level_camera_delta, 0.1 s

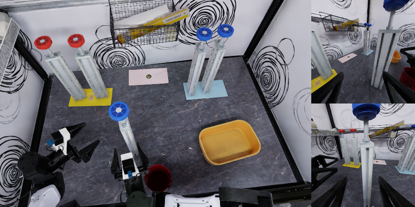R -105 625 185, -27 -3 96, 96 4 27, 69. L -246 644 247, 74 -2 67, 67 -2 -74, 89. Camera 865, -1 87 50, 100 1 0

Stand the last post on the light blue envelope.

R504508500500501496499 L498493500503499502499
